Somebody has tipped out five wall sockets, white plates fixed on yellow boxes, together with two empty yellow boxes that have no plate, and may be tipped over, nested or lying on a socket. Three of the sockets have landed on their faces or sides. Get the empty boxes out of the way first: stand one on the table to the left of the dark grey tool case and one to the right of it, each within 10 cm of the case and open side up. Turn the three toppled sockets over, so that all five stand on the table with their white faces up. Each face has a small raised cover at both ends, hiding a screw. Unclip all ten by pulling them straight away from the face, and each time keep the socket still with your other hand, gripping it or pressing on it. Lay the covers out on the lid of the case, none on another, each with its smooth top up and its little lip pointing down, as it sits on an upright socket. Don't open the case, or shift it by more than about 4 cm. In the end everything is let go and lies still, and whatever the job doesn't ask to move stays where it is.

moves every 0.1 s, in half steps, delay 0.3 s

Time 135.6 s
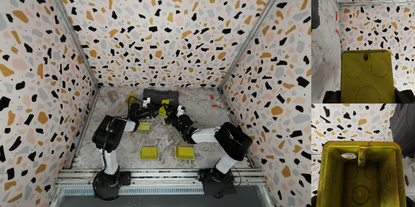C552 R517673374440497580499600503095 L515671375593503537503400500057

R507490509504504501494
R507490509504504501494
R507490509504504501488
R507490509504504501488
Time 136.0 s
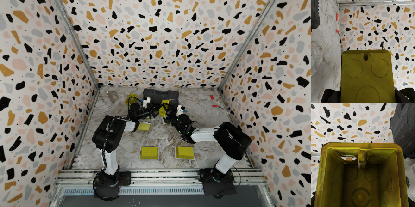C552 R517673375441497580499600503094 L515671375593503537503400500057

R505490509504502501488
R506492507504502501488
R504488506504502501488
R505488504504502501488
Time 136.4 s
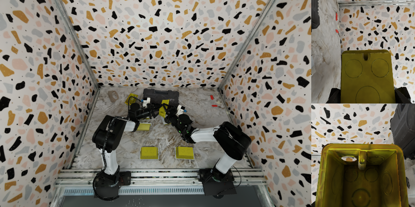C552 R517673375441497581499600503078 L515671375593503537503400500057

R503488503504502501494
R503488503504502501494
R503488503504502501494
R503488503504502501504
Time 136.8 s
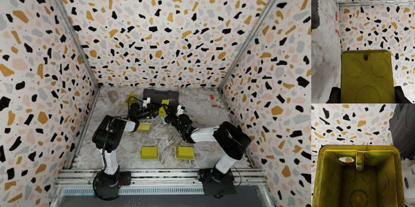C552 R517673375441498581500600503074 L515671375593503537503400500057

R503488503
R503490503
R503490503
R503490503
R504490501
R504492501
R504492501 L500504500
R504492501
R504492501
R504492501
R504492501 L501504498
R504492501
R504492501 L501504498
R504492501
R504492501
R502492501
R502492501
R502494501
R502494501
R502494501
R502494501
R502494501
R502494501
R502494501 L500504500499502502522
R502494501 L500504500499502502522
R497498497 L500500500500500500514
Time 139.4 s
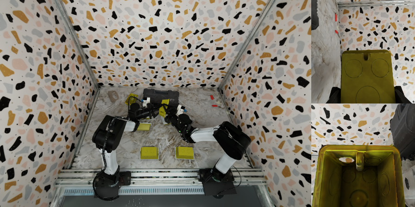C552 R517673375441497581500600503074 L515671375593502538503400499057

R480508486496490499500 L501496503
R478508485496488500500 L501494503
R480508486496488500500 L499496504
R484508487496490500500 L499494504
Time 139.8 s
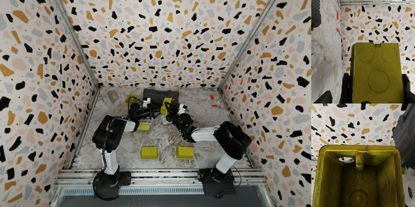C552 R521671378446495584499600506074 L515672375593504536503400501078

R485508490496492500500 L499494504
R498510478494494498500 L487490484504506500500
R509512467491496494500 L472486468506512500500
R507496466493494491500 L450506452503518508500
R506482474494492489500 L434528450500518515500
R513496494495490474500 L443536460507522526500
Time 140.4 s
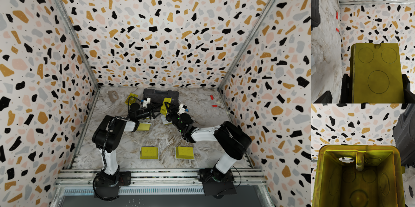C552 R520670377445495583499600505074 L515671374594503535503400500078

R515546506488486454500 L464520466519530529500
R538614528479482421500 L481494471530534529500
R563656542476480398500 L485482479534532524500
R588674554474478385500 L485482479530528522500
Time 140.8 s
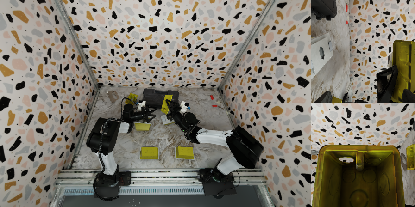C552 R520656372440486579494599513074 L506677369595512528512401503078

R602680553473476378500 L485488477526526521500
R611676552471474377500 L485492477524526520500
R618674550469474376500 L485494477522526520500
R628682552466478373500 L484498481522524521500
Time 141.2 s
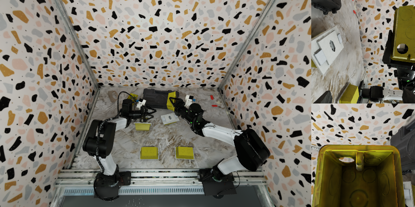C552 R531662382436509576529595513074 L504678367596522517524404489078

R637688550462482371500 L481504482522524526500
R641682545462482373500 L480510479521526528500
R642672543460482377500 L478518479520526531500
R633656539462484388500 L474526473522532537500
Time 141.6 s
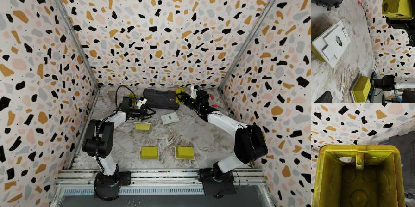C552 R549669397445538575571568517074 L502677365594532510534409476078

R620642534463488402500 L469528469526538543500
R593634526469492426500 L463532468533548554500
R570626523476498446500 L457534466538558562500
R548648499475500466500 L452536468541564570500
